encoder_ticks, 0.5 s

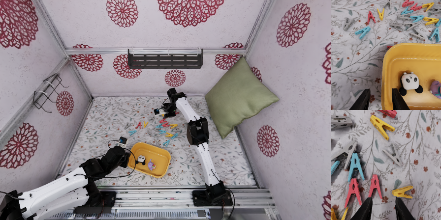R joints 19 149 143 -67 -24 -90, 506 -52 70, 12 47 -88, 90 32 29, 33. L joints -47 50 27 -27 -20 -22, 210 160 101, 67 -22 -71, -32 -95 0, 32. Camera -127 -61 883, 64 0 -77, -1 -100 0
2267,3743,3669,1285,1775,1027,33,1508,2617,2355,1740,1823,1795,32

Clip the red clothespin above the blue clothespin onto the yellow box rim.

2272,3776,3651,1301,1778,1030,34,1532,2687,2309,1855,1853,1822,31
